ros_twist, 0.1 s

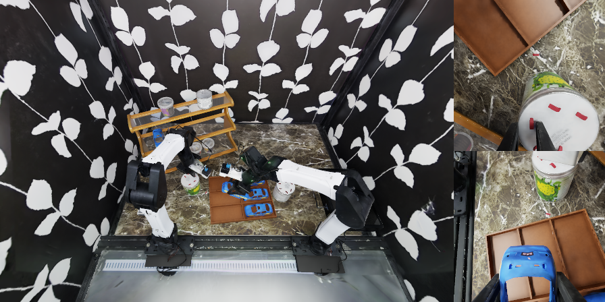R 205 54 146, -4 66 -75, 98 -11 -15, 50. L 290 224 116, -8 -17 -98, -84 54 -2, 17. Camera -158 75 873, 61 0 -79, 1 -100 1

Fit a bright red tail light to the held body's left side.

right_twist: {linear: {x: 0.000, y: 0.000, z: 0.000}, angular: {x: 0.00, y: 0.00, z: 0.00}}
right_gripper: {position: 0.009}
left_twist: {linear: {x: -0.005, y: 0.004, z: -0.010}, angular: {x: 0.05, y: 0.05, z: 0.05}}
left_gripper: {position: 0.017}
